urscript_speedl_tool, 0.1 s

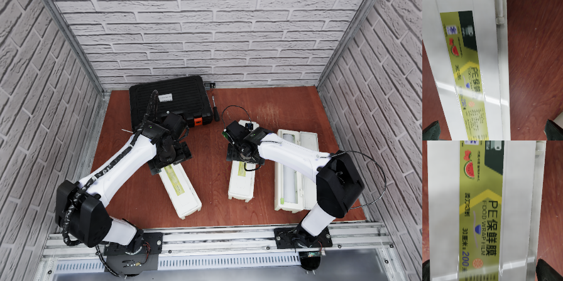R 145 791 400, 9 94 33, 99 -4 -15, 97. L -132 736 344, 4 99 14, 90 -10 42, 97. Camera 878, 1 86 51, 100 -1 0

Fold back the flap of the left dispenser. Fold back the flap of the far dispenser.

speedl(in_tool([-0.003, -0.002, 0.003, 0.02, 0.16, -0.01]), a=5) # right
rq_move(0) # right
speedl(in_tool([0.002, -0.023, 0.030, 0.11, -0.07, -0.11]), a=5) # left
rq_move(1) # left
